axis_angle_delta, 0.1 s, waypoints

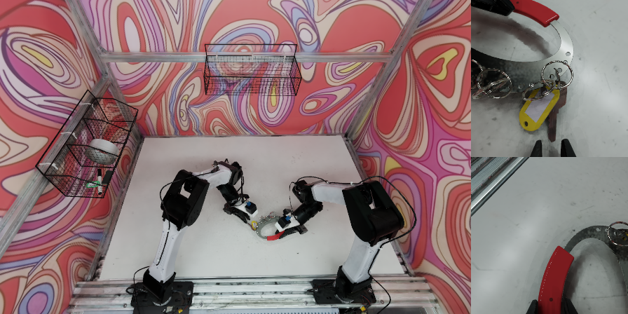R 188 -113 35, -39 67 -64, 86 50 -1, 18. L 255 14 26, -50 -50 -71, -71 70 2, 15. Camera -118 59 880, 63 0 -77, -1 -100 0

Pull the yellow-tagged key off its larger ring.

right position: 0.0 0.0 0.0; rotation: -0.38 0.91 -0.16 0.2; gripper: 0.0
left position: -0.3 -0.3 -0.4; rotation: -0.38 0.71 0.59 0.4; gripper: 1.5
